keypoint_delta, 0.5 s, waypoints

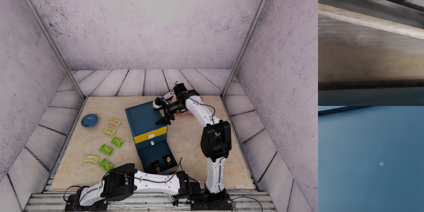R -18 658 501, -85 52 -9, -12 -3 99, 86. L 18 850 241, -28 80 54, -91 -4 -41, 15. Camera 892, -1 75 66, 100 1 0

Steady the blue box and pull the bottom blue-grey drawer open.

R504523502505505495510520496 L502501498509501504501499500
